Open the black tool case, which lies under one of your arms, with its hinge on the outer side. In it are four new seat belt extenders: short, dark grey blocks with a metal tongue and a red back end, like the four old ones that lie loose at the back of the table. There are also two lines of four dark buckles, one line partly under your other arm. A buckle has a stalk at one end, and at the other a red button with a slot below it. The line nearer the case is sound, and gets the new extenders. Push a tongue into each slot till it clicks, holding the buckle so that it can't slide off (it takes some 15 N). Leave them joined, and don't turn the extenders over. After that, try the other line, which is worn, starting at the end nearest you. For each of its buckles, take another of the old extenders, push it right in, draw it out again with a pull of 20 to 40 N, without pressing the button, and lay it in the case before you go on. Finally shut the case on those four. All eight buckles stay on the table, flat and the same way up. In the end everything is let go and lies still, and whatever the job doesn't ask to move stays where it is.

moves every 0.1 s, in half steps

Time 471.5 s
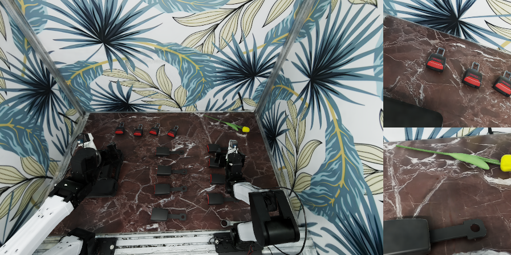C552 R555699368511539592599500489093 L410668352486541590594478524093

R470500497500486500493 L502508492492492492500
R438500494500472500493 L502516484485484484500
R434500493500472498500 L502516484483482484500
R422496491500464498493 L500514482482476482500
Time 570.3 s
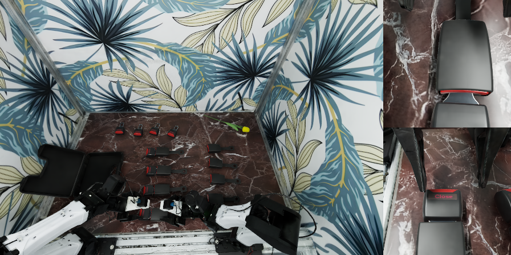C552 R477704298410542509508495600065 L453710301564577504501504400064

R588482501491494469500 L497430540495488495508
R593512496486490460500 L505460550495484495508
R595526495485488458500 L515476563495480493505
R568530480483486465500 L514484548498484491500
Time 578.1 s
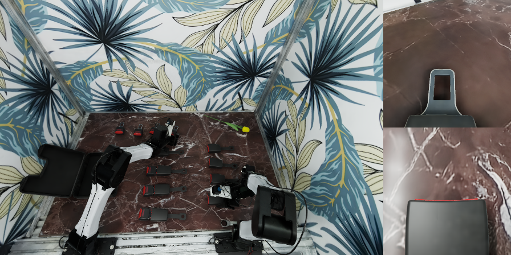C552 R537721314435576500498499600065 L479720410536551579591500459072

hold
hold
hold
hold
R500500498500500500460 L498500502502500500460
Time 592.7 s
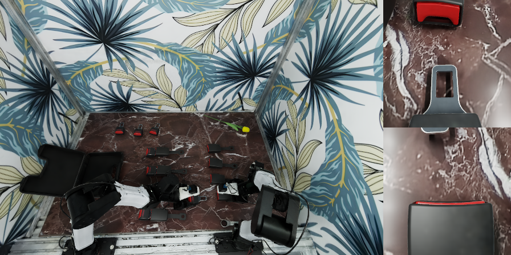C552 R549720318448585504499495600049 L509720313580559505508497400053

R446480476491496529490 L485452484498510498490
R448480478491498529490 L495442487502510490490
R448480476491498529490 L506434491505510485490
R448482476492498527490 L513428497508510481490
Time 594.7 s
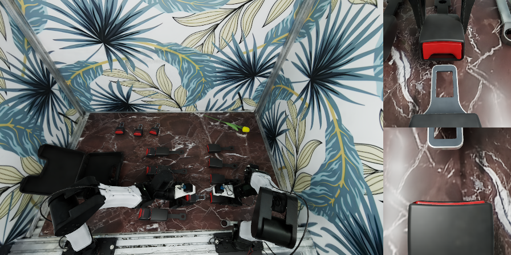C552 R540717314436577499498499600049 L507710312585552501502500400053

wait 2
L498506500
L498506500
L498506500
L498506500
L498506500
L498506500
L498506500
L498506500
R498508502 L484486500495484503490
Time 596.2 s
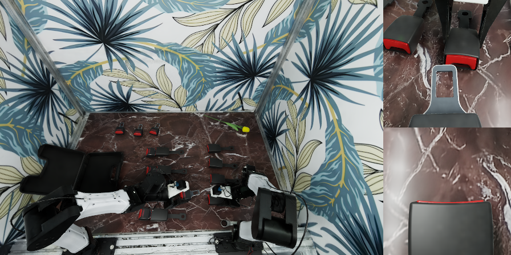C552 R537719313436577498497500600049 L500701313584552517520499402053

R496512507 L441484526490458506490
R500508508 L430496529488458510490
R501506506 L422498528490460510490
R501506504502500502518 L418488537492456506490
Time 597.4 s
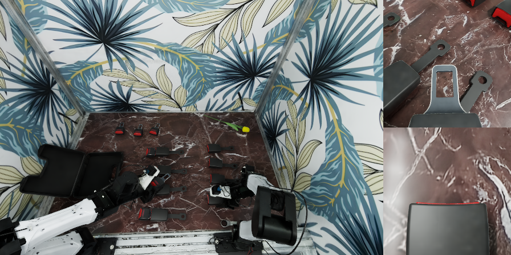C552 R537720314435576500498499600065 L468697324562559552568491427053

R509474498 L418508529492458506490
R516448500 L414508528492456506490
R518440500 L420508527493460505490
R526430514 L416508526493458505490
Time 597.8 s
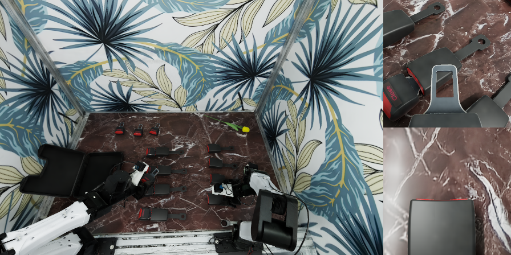C552 R538715315435576501498497600065 L457697328551561561581491441053

R529432517 L412508527490456506490
R529442517494500499500 L421508523490460506490
R532466532492502498500 L423506522493462505490
R534488542490504500500 L425504522493462505490
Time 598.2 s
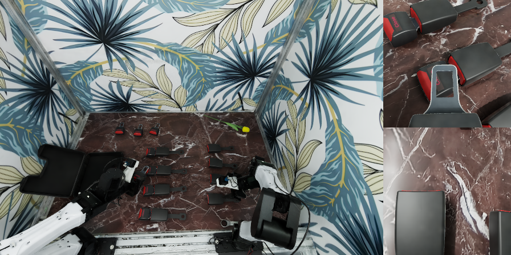C552 R543707321434575502500496600065 L446698332539564566590490457053

R538498560492506498500 L421502525495460505490
R543500573497506497500 L419500525495460505490
R544498578498506498500 L419498525495460505490
R546498580498506498500 L420494527495460505490
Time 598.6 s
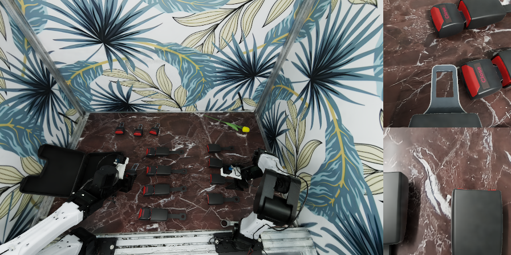C552 R549708333434575503503499600065 L434700335525567570596491475053

R531498552 L415490530495456505490
R518496522 L410484535497454503490
R508494502 L423484532497460503490
R506494499 L422486530497458505490
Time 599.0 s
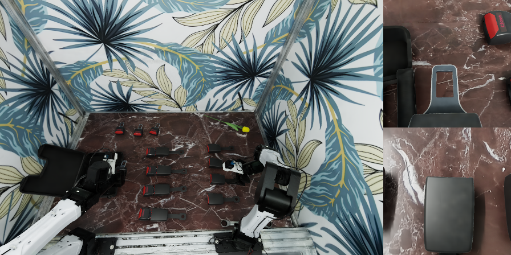C552 R551709337434575504504498600065 L422699339510570571599491494053

R506494499 L417488531495458505490
R506494499 L424488528497462505490
R506494499 L418488529497458505490
R504496499 L415488530497458505490
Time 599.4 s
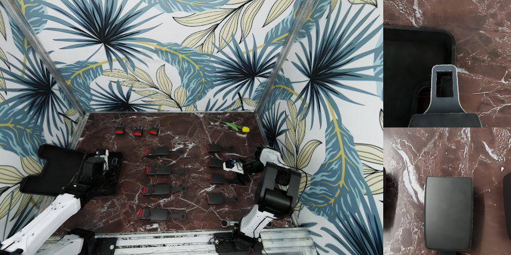C552 R551708338434575504504499600065 L411700343497572569599493512053

L422488528497460505490
L418488529497456505490
L414488528494454507490
L425490524497460505490
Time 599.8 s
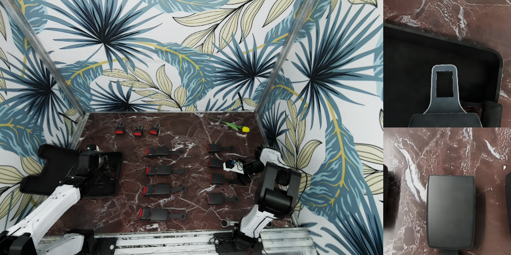C552 R552708337434575503504500600065 L400700347483574565595494531053

L421494523496464507490
L417500522499468506490
L432498522499474506490
L431506525501478506490
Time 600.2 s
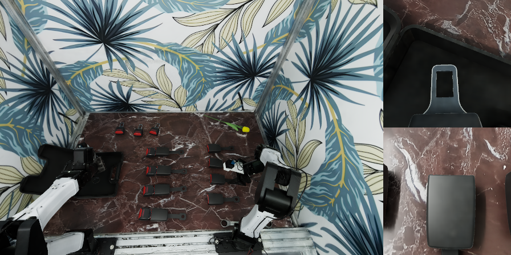C552 R552708337434575503504500600065 L390703349474576559590497544053

L432510530503482507490
L442508530505486507490
L459518526505492505490
L480522524507498506490
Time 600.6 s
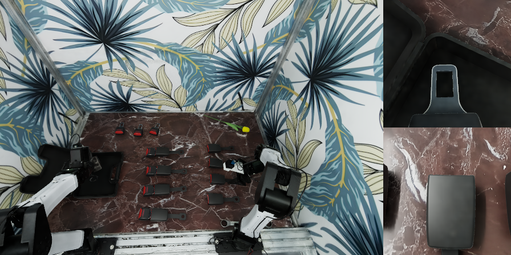C552 R552708337434575503504500600065 L382706351469576557587497550053

L485532519507498504490
L488534510
L488530506
L490522508
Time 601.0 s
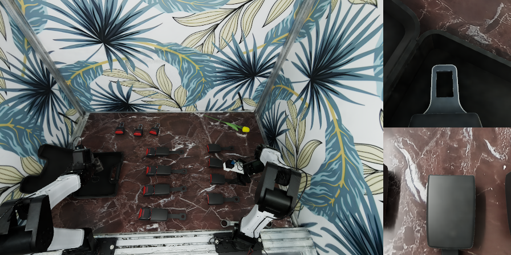C552 R552708337434575503504500600065 L382712352469575558587497550053

L490522506
L491522504
L489520502
L491520502
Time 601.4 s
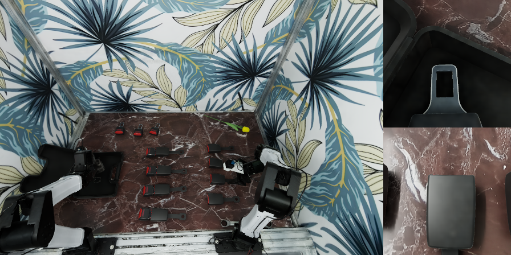C552 R552708337434575503504500600065 L382715353469575559587496550053

L490522500
L492520500
L492514500
L492506500
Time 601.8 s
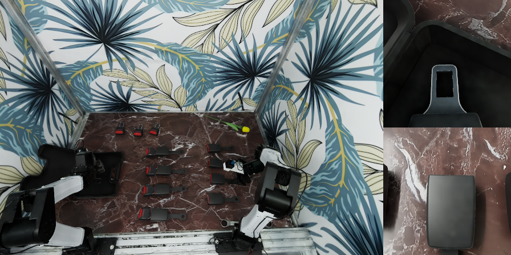C552 R552708337434575503504500600065 L382717353469574559587496550053

L492504500
L492506498
L492506498
L493506496
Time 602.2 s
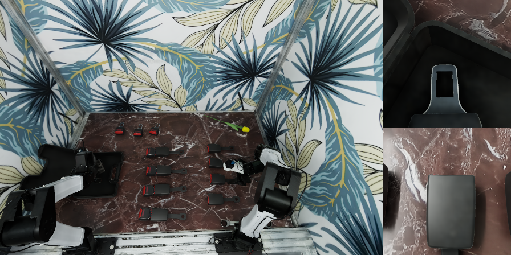C552 R552708337434575503504500600065 L382717353469575559587496550053

L494502499
L494500499
L496500499
hold
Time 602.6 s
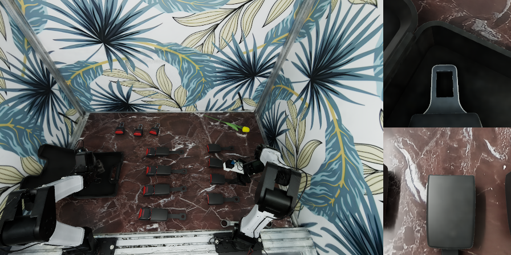C552 R552708337434575503504500600065 L381717353468574559586497550053

hold
hold
hold
hold
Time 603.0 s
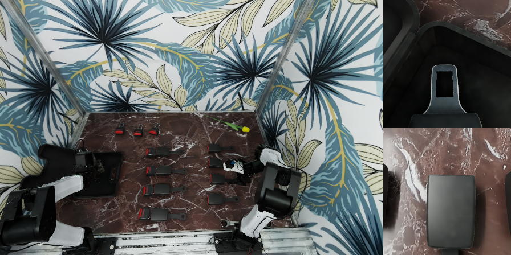C552 R552708337434575503504500600065 L381717353468574559586498551053

L498504500500500500508
L498508502
L498504500500500500514
hold
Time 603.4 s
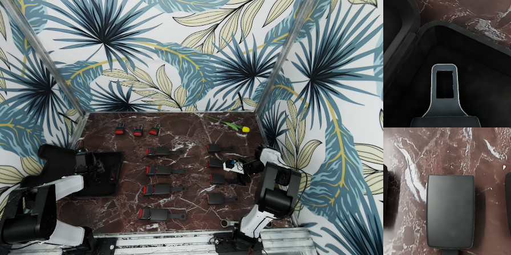C552 R552708337434575503504500600065 L380718353467574559586498551061

hold
L501500496498502500496
L501502496
L501502496
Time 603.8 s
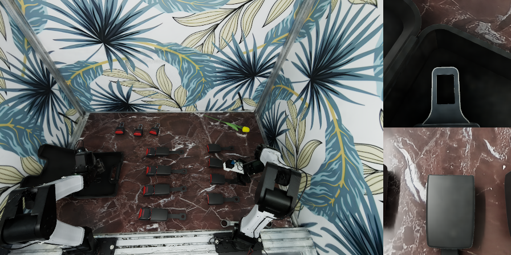C552 R552708337434575503504500600065 L380718353467574559586498551062

L503502497
L503502497
L503502497
L503472497
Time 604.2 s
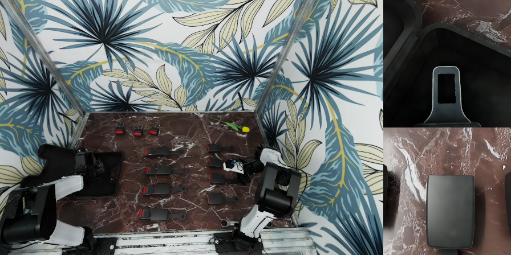C552 R552708337434575503504500600065 L380718353467574558586499551062

L502442498
L512414509502504498500
L521398525506506499500
L528416523502508498500
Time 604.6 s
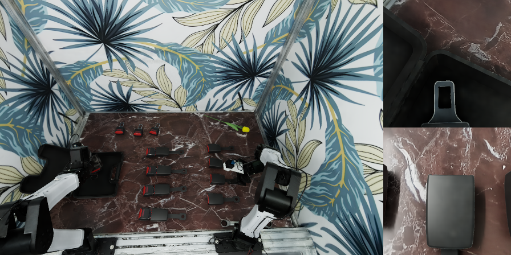C552 R552708337434575503504500600065 L380705355467572561587498550062

L549454529500514498510
L567482538502520500510
L579492549506524501506
L556494543506516499500
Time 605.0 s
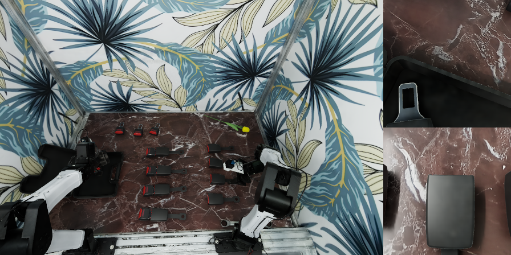C552 R552708337434575503504500600065 L390703358474573563592498540071

L553486555512516501500
L557480566516520502500
L575478576518526502500
L560480563516522502500
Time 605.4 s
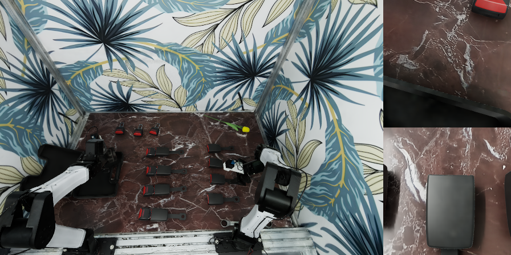C552 R552708337434575503504500600065 L398704365480571567595498531071

L561478565518522500500
L569478569518522500500
L583480578518528500500
L569480565516522500500
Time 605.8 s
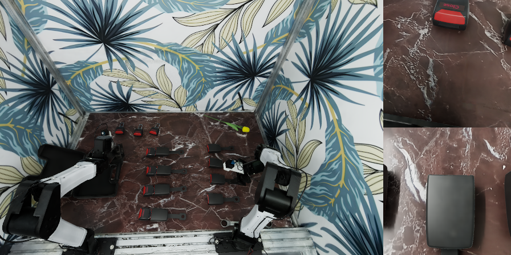C552 R552708337434575503504500600065 L407704372486568572598498521071

L568478562517522498500
L571478565519524498500
L586480575519528498500
L570482561516524500500
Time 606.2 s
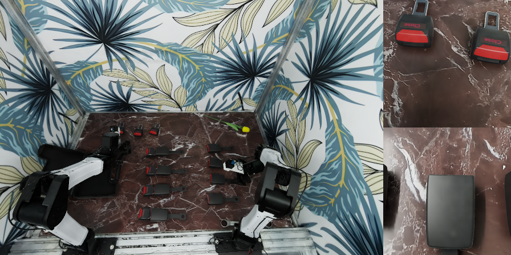C552 R552708337434575503504500600065 L416703379494565576599498510071

L572482561516524500500
L576480562516526500500
L588482573519530498500
L575484558517524498500
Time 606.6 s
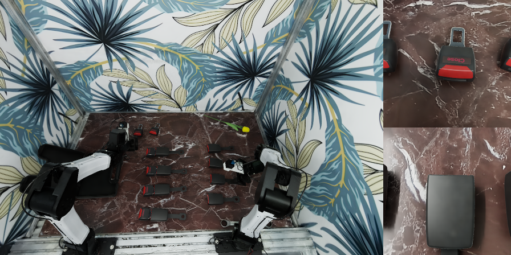C552 R552708337434575503504500600065 L425703387501561579600498499071

L576488556517524498500
L579492559517526498500
L587496567517530498500
L576494554515526497500
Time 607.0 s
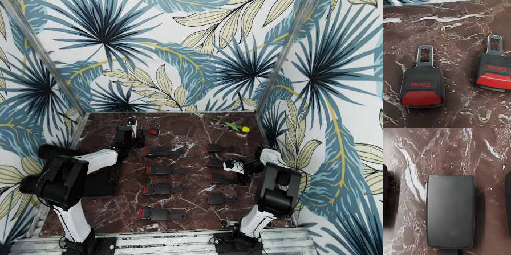C552 R552708337434575503504500600065 L434705394510558581599499489071

L566500544515522497500
L559500538513518497500
L557504537513518497500
L554504535511516496500
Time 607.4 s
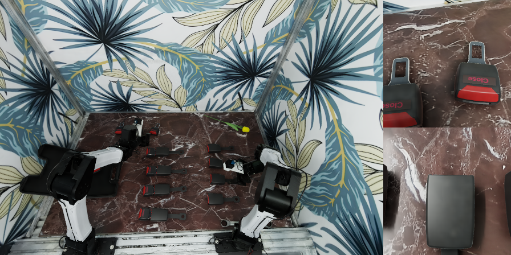C552 R552708337434575503504500600065 L439707399515556582598500482071

L549500529511514496500
L545498529511512496500
L541496526511512496500
L540498523511512496500
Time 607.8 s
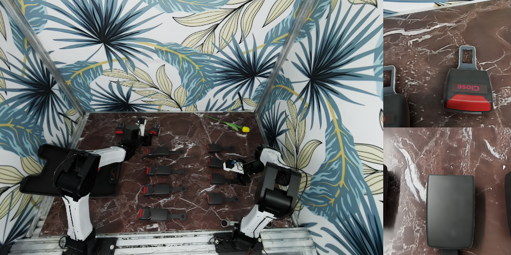C552 R552708337434575503504500600065 L442709401518554582598501479071

L540498521509512496500
L540498521509512496500
L539496519509510496500
L533494516509508496500
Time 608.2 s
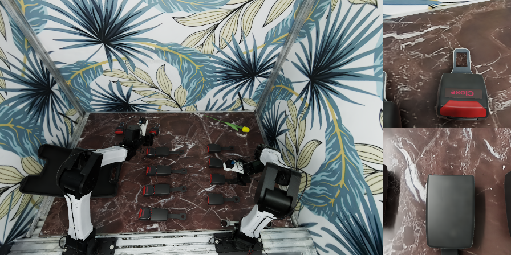C552 R552708337434575503504500600065 L444710402520553582597501476071

L530492513507508495500
L528492512507506497500
L526492512507506497500
L526492512505506497500
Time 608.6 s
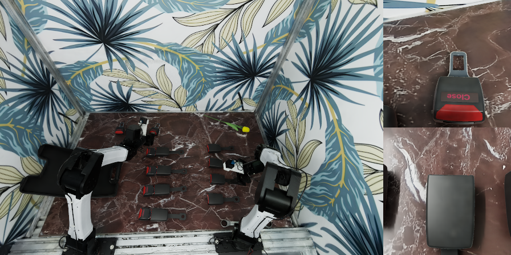C552 R552708337434575503504500600065 L445710403521552583597501475071

L521496509505506497500
L513498505
L505498503
hold
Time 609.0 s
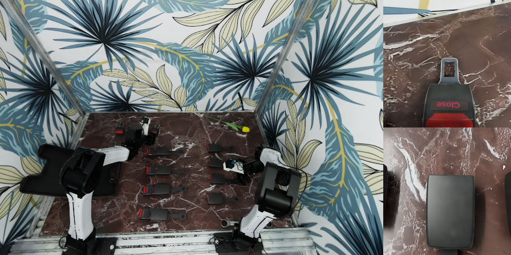C552 R552708337434575503504500600065 L447709404523551583596500473071

hold
hold
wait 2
R489516504503504507500 L502512509
R478530507503506515500 L507522516500502500500
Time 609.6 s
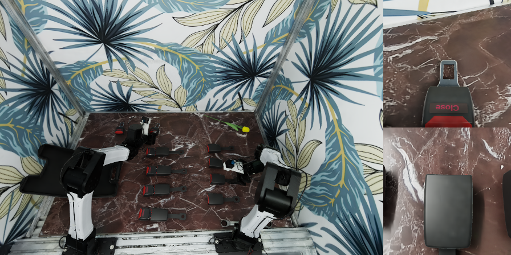C552 R551708338434575505505498600065 L448709405523550583596500473071

R466544505501506515500 L510534527
R463548502499504512500 L510538529
R465548502496502509500 L508532530
R475536503496502507500 L504516519
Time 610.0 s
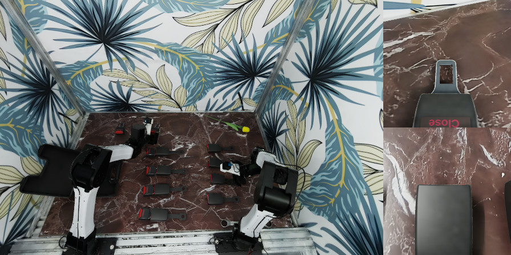C552 R548713339431572507506496600065 L449716409524551583596500472071

R480534500495502505500 L502510517
R479532493495502505500 L502508517
R476532490492502506500 L502510517
R478530489492502506500 L501514515
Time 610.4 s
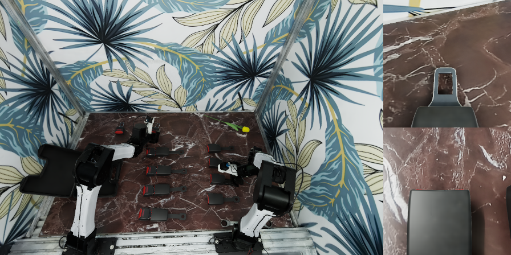C552 R546715339431572508507496600065 L450717412524550583596500472072

R479530491492502506500 L500516510
R480530489493500505500 L499514512
R478532489491500504500 L499516512
R482526488491500504500 L500512508
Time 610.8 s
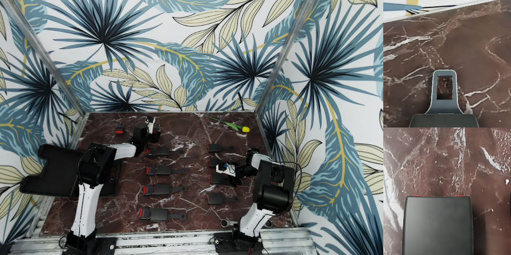C552 R544717340431572508507496600065 L451719414524550583596500472072

R487522487490500506500 L497508505
R490520488492500506500 L496504501
R491520486493500505500 L496502501
R491518486493500505500 L496502501
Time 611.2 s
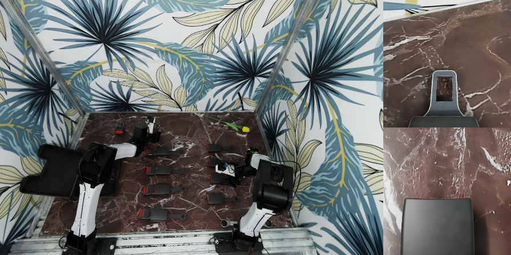C552 R543718340431572508507496600065 L451720414524550583596500472072

R491518486493500505500 L496502501
R492514488493500505500 L496502499
R495508493 L496502499
R497502497 L496504499
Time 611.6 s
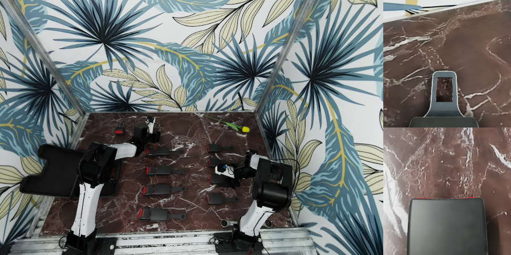C552 R543720338430571506507499600065 L451719414524550583596500472072

L496504499
L496504499
L498504500
hold
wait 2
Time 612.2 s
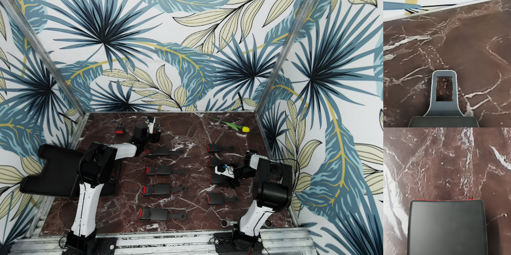C552 R542720338430571506507499600065 L451720414524550583596500472072

hold
hold
R500500500500500500460 L500500498500500500460
R500500498500500500460 L500500498498500500460
R500500500500500500460 L500500498498500500460
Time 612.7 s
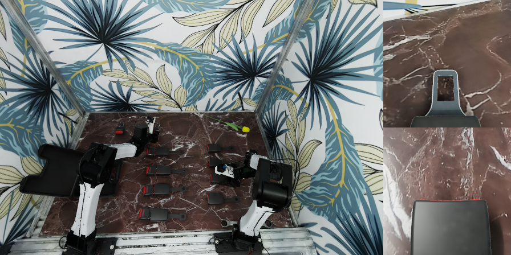C552 R542720338430571506507499600049 L451720414524550583596500472053

R500500500500500500460 L498500500500500500460
R500500500500500500460 L500502498498500500460
L500478498
L500454498
L504426493498508500490
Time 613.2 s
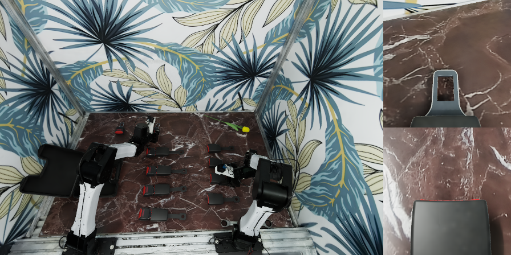C552 R542720338430571506507499600049 L451720414525551582596500471053

L509398486500516500490
L513384487504520499490
L527386473509528498490
L541402456511534496490
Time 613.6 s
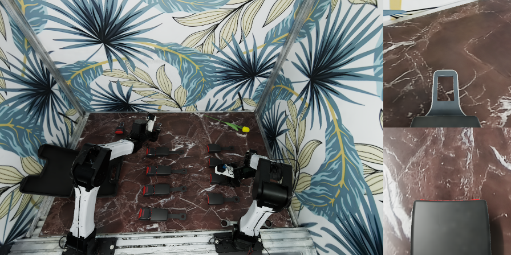C552 R542720338430571506507499600049 L454712410532555577592499462053

L545426447511534496490
L552448434509534498490
L559454429509536498490
L570450424511540496490
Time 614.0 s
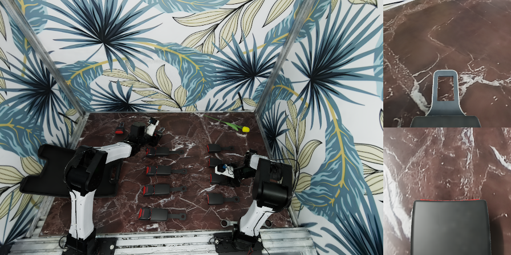C552 R542720338430571506507499600049 L459712400543557570585498448053

L574438424513540495490
L574432426516540493490
L571432430518540492490
L570436427516540491490
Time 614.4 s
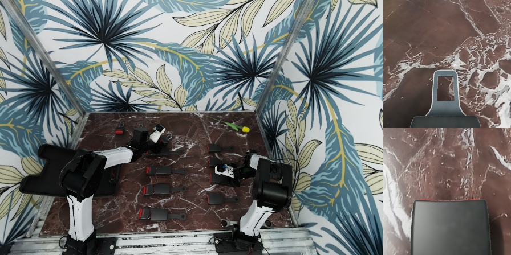C552 R542720338430571506507499600049 L469711388556557560574497433053

L568440425516540491490
L568440425516540493490
L570440424516540491490
L570440424514540491490
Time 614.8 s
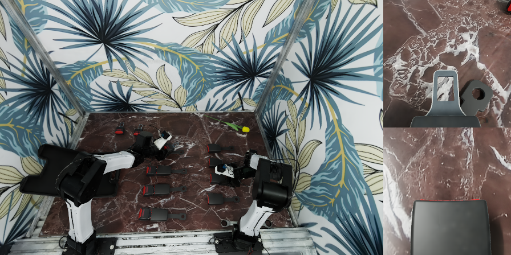C552 R542720338430571506507499600049 L478710376566557549561497420053

L567446421512540492490
L565448420512540492490
L564452416510538492490
L562456414510538494490
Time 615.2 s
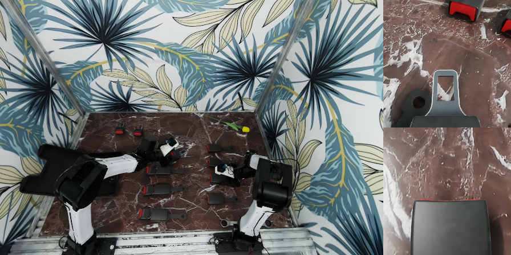C552 R542720338430571506507499600049 L488709365575555537545498411053

L561458411508540494490
L561458413508540494490
L559460413508540494490
L559464413506542493490
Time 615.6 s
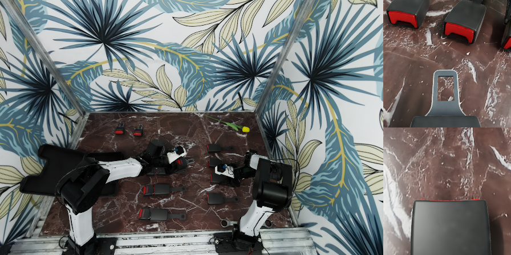C552 R542720338430571506507499600049 L497708353580555522528498404053

L559468411506544493490
L550470425506538493490
L547492445506538491490
L543512465506538491490
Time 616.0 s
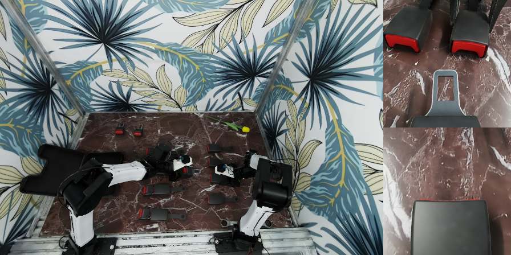C552 R542720338430571506507499600049 L504709343583555507510498401053

L540530476504536493490
L527524479503528495490
L526516477503520495490
L531502482504514493490
